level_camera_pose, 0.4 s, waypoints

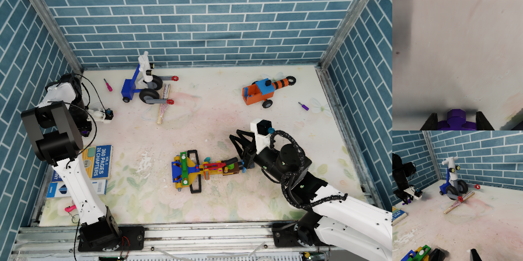R 113 635 359, -68 11 73, 73 18 66, 27. L -451 818 491, -16 98 -7, 32 -1 -95, 40. Camera 833, -1 86 51, 100 1 0
R528659340432511573573518566027 L387704373484598493532499405040

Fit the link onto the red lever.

R528659340432510573573518566026 L388704372484598493532499405004
